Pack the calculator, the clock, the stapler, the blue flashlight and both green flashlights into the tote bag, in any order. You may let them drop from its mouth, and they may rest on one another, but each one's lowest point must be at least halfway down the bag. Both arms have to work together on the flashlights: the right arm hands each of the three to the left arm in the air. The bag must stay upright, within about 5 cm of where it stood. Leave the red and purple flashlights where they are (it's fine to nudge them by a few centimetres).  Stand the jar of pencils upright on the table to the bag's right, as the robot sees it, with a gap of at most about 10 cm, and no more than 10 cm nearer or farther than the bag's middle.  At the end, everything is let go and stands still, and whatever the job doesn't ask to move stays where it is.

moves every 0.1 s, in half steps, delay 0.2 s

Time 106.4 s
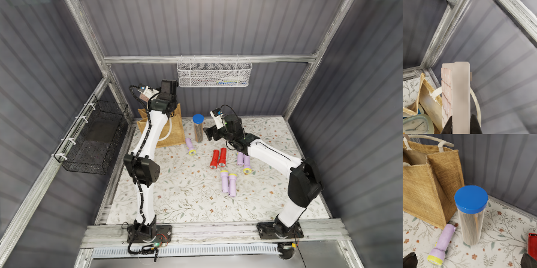C551 R511660397447540575582500558091 L436631422438532572550446568012

L503498495501498504490
L508510491497496511490
L508538493495494512490
L507560496495494512490
L508572500498496509490
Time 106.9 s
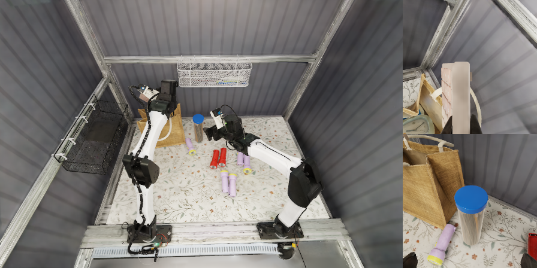C551 R511660397447540575582500558091 L436632421437532571551448568012

L510570499504496505490
L509550502507496502490
L509532502511496501490
L509506502513496501490
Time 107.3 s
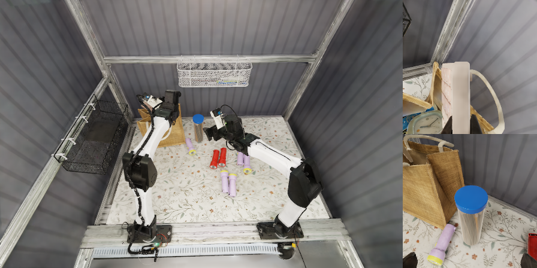C551 R511660397447540575582500558091 L436647420436534569552454572012

L508494498511496501490
L508486498509496502530
L507486496507496502530
L507494494502498501522
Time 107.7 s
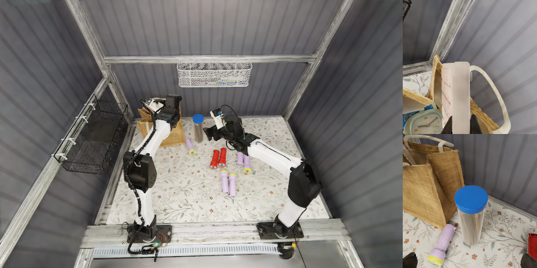C551 R511660397447540575582500558091 L436649421436531570552450570018

L507506496
L504516499494500502500
L502520499492500502500
L505498496492500502500
